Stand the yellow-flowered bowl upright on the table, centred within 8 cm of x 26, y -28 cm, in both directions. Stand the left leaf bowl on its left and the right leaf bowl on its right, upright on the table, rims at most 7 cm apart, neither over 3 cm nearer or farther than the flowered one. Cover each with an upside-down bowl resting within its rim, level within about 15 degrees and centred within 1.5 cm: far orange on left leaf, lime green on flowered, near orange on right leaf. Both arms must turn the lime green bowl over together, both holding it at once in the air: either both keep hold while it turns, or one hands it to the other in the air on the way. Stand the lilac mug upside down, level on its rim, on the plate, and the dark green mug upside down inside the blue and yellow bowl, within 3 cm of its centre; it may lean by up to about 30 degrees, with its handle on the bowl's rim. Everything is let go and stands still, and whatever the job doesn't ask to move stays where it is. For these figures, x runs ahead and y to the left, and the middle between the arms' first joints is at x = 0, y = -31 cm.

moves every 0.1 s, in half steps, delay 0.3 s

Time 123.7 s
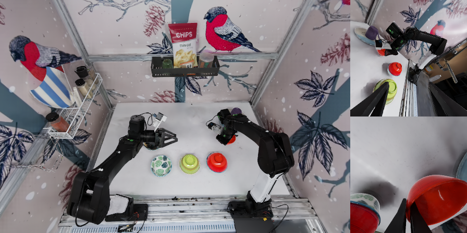C550 R575702371500599513568490572005 L501656348599511500507431428074

R427412485520512563500
R424406488522512564500
R423402489523510566500
R423398489522508569500
R420394488520504570500
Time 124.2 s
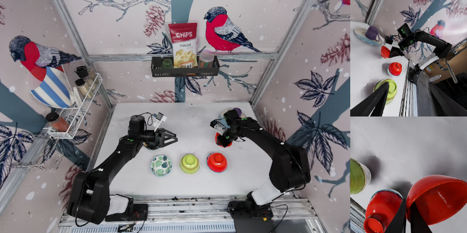C550 R566692362469593519574511566005 L501656348599511500507431428074

R417390487520502570500
R415386486519498571500
R416384483519496571500
R411380479518492573500
R412376476518488573500
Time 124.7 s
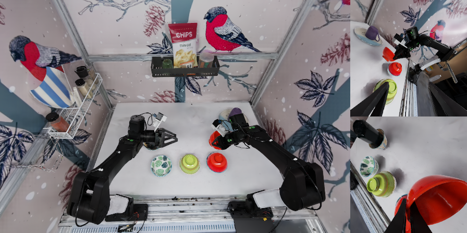C550 R556684355442577526572533561005 L501656348599511500507431428074

R413370473518484573500
R416364474518482573500
R419364471519480571500
R424362468520480570500
R431364469521480567500
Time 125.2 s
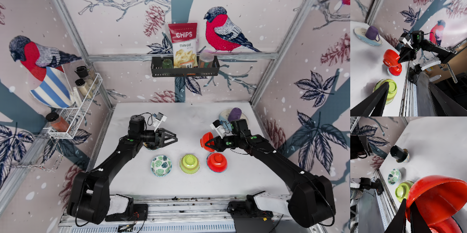C550 R543676349419553525556556561005 L501656348599511500507431428074

R438364469522482564500
R446366472524482559500
R453366473525484555500
R463372475527486549500
R470384476527488545500
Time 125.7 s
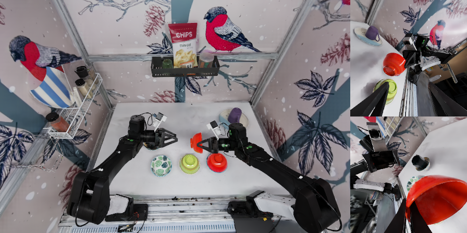C550 R530668344406527519533573561005 L501656348599511500507431428074

R481404482525490535500
R490420487522492525500
R494430492524496520500
R496436491523496516500
R496440491522496514500
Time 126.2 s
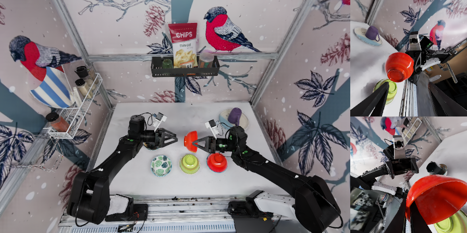C550 R524660341401508515516576563005 L501656348599511500507431428074

R496442491522496514500
R497446493521496512500
R499450494520498511500
R500458496518498510500
R501464497512500508500
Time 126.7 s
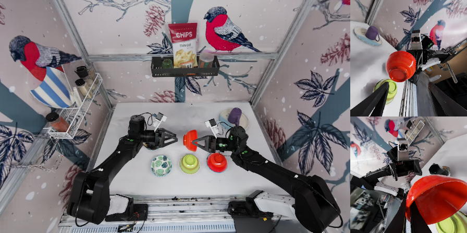C550 R523658341401505515513576564005 L501656348599511500507431428074

R500474500509500505500
R501488502
hold
R501506502
R501508502
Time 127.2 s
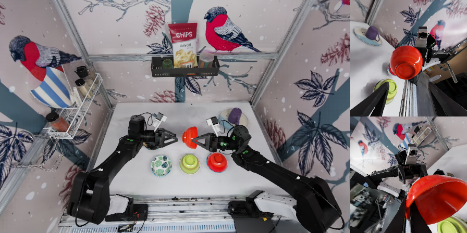C550 R523651341401498513508570571005 L501656348599511500507431428074

R501508502
R501508502
R501508502
R501506502
R501506502
R501506502
R501506502
R501504502
R501504502
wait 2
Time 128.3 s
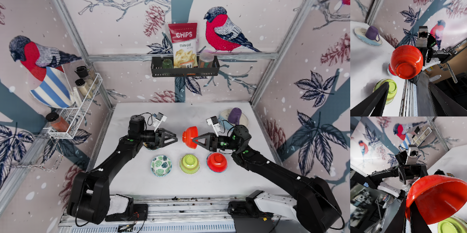C550 R522651341401499513508570570005 L501656348599511500507431428074

hold
L509500511
L520500520500504500500
L519500522
L527500521
L529496515
L531492515
L530494517
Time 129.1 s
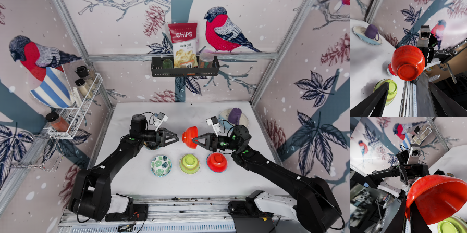C550 R523651341401499513508571570005 L502658350599511499507430429074

L524494520
L523494518
L523492518
L525492517
L520492515
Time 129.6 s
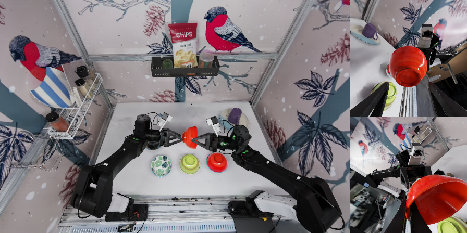C550 R523651341401499513508571570005 L507658349599511498506430429074

L514490516
L509490516
L507490516505500496494
L508490514505500496494
L508492514504500498491
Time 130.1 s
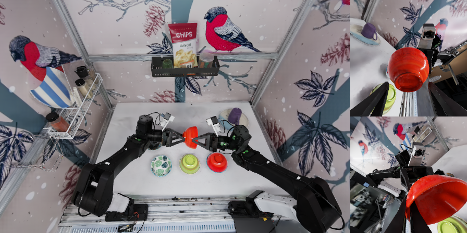C550 R523651341401499513508571570005 L509659350599512498507430429074

L507494510504500498494
L505494506
L501498502
hold
hold
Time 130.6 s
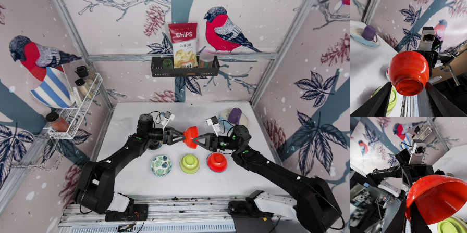C550 R523651341401499513509571570005 L510657351599510498506431428063

L500502500498500501494
L500502500498500501494
L500502500498500501487
L500502500498500501487
L500502500498500501487
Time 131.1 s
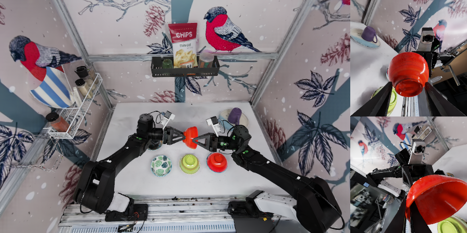C550 R523652341401499513509571570005 L510657352599510498506432427059

L500502500498500501487
L500502500498500501494
L500502500498500501494
L500502500498500501494
L500502500500500500504
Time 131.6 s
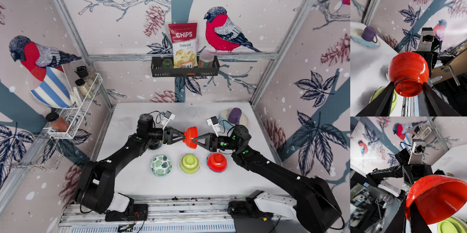C550 R523652341401499513509571570005 L510657352599510498506432427053

hold
hold
R500500500500500500528
R500500500500500500528
R500502500499500498517
R500506500 L498492496
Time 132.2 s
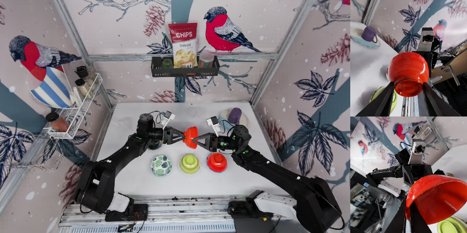C550 R523651341401499513508570571010 L510657352599510498506431427053

R500506500 L498490496
R500506500 L498490496
R519506498 L498490496
R538504496 L500490496
R563502494498502496500 L485490496
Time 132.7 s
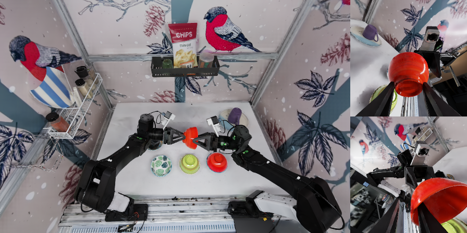C550 R523651341401498513508569572031 L510659352599511499507430429053

R576506488499500494500 L470490496
R573512487499500487500 L466494493502500504500
R563518489497502484500 L466498489500500509500
R552520490495502480540 L473506484498500516500
R548512494495504480540 L475508483498500521500
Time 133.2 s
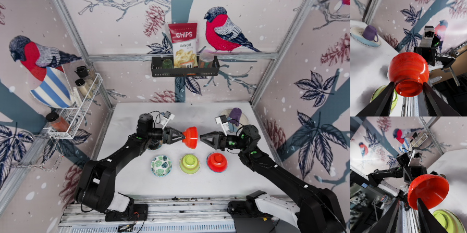C550 R533649342402499518513568572031 L509658353599511499507431428053

R549506496498504481537 L470514483497496528500
R548510494498504481517 L468524482496494535500
R548514494498504481509 L464534479493490543500
R547512492498504481500 L460542474492490550500
R549510491498504481500 L456548470491488557500
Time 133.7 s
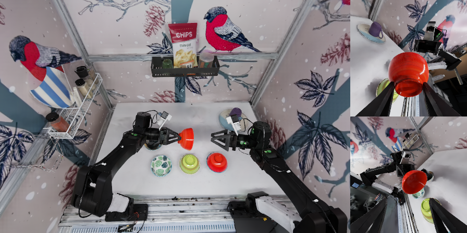C550 R546650343404510526526565571083 L504659351598521500515432429053

R547512492496504482500 L455550468490490560500
R542516492495504485500 L454550466490492561500
R536516488494502487500 L455550463490494561500
R520512486494498492500 L456548461490498561500
R508506488494496496500 L455548463491498563500
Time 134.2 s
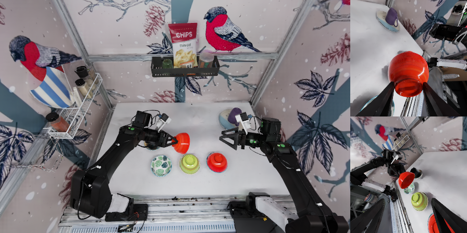C550 R557649345409521535540559570088 L497666350587549507540438432053

R500504489496496500500 L454546466491500563500
R499502492495496502500 L452548467489502564500
R498500495 L449550470488504565500
R498498495 L447554471488504567500
R496496495 L447554469488506567500
